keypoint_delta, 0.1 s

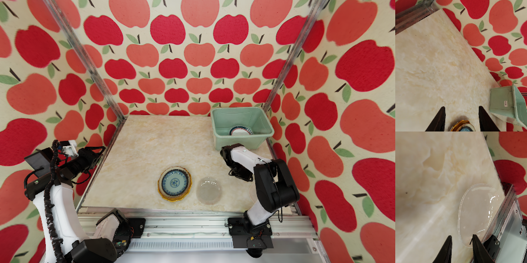R 280 723 261, 63 76 -17, 59 -61 -53, 26. L -439 527 315, 14 49 86, 60 -73 32, 40. Camera 793, 0 77 63, 100 0 0

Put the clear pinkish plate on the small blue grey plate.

R503507495500499491504490489 L500500500
